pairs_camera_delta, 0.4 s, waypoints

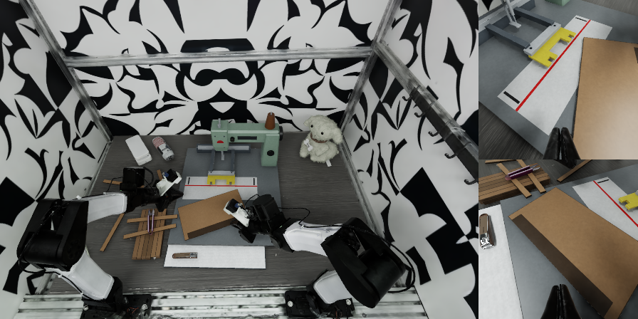R -19 224 855, -72 14 68, 42 -70 58, 0. L -228 133 930, 70 5 71, 51 66 -55, 0. Camera 875, -2 -64 -77

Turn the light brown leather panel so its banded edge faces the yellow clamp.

R: position x=-7 y=-4 z=-4 rotation rx=+0.5 ry=-1.9 rz=-0.6 | L: position x=+5 y=+1 z=-2 rotation rx=-0.5 ry=+1.8 rz=+0.6 grip=+1
